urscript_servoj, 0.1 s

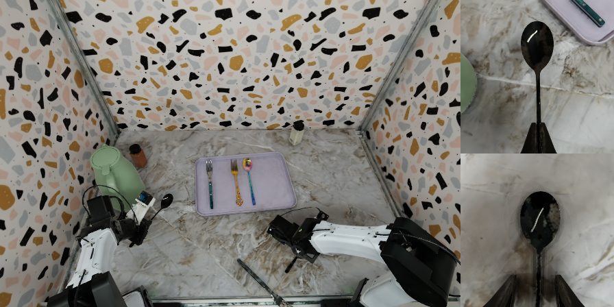R joints 49 89 39 -41 30 92, 203 -195 14, 37 -33 -87, -68 -74 0, 39. L joints 25 68 33 -31 32 49, 258 327 74, 53 -33 -78, -52 -85 1, 5. Camera -111 68 875, 64 -2 -77, -2 -100 0
servoj([0.8622, 1.5605, 0.6846, -0.7189, 0.5176, 1.6132]) # right
rq_move(150) # right
servoj([0.4380, 1.1871, 0.5768, -0.5456, 0.5498, 0.8564]) # left
rq_move(242) # left

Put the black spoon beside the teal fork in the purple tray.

servoj([0.8627, 1.5616, 0.6691, -0.7076, 0.5134, 1.6133]) # right
rq_move(255) # right
servoj([0.3154, 1.1737, 0.5548, -0.3967, 0.4153, 0.5778]) # left
rq_move(255) # left
